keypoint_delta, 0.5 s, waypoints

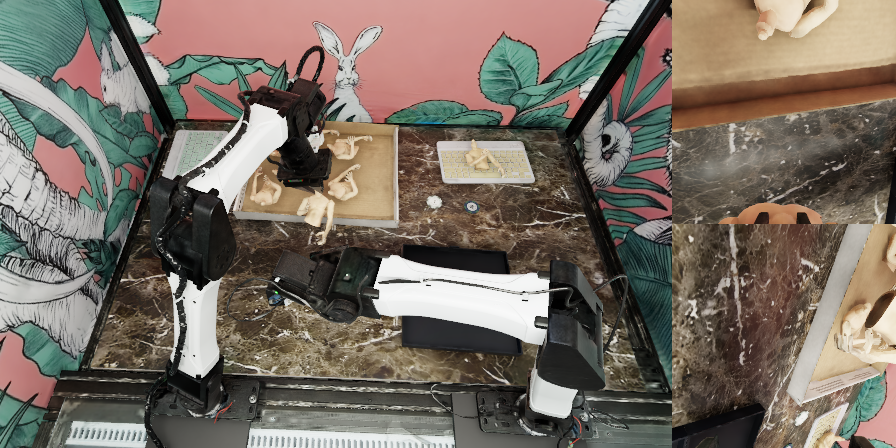R -6 665 323, -3 77 63, -22 -62 75, 58. L -46 668 516, 25 97 7, 96 -23 -14, 13. Camera 831, -1 84 54, 100 1 0

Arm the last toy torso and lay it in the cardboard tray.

R520505583508514456525530481 L488500523464506528489497514
